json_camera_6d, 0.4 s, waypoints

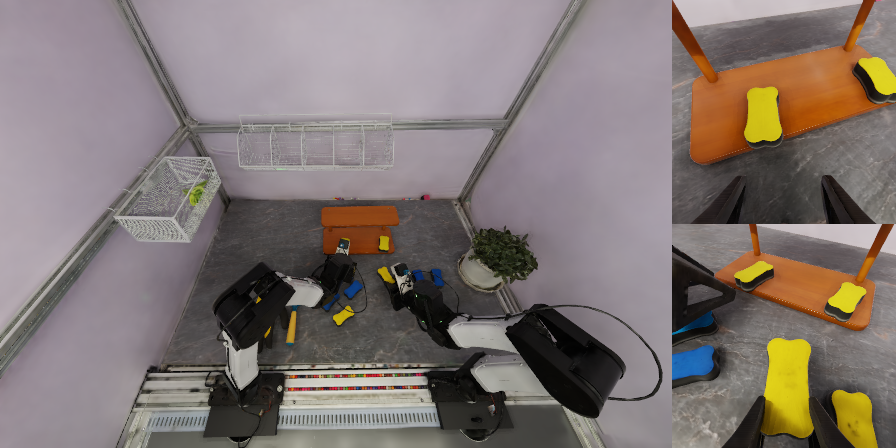R 189 204 783, -41 -29 86, 88 -36 30, 30. L 31 138 846, 26 -28 92, 95 23 -20, 58. Camera 794, 0 -64 -77
{"right": {"position": [0.189, 0.204, 0.783], "rotation": [-0.223, -0.885, -0.409, 0.883, -0.361, 0.300], "gripper": 0.030}, "left": {"position": [0.031, 0.138, 0.846], "rotation": [0.154, -0.934, -0.322, 0.952, 0.228, -0.204], "gripper": 0.058}}

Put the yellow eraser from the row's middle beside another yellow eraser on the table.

{"right": {"position": [0.189, 0.215, 0.773], "rotation": [-0.246, -0.866, -0.436, 0.843, -0.413, 0.344], "gripper": 0.015}, "left": {"position": [0.025, 0.133, 0.862], "rotation": [0.106, -0.944, -0.313, 0.977, 0.157, -0.142], "gripper": 0.059}}
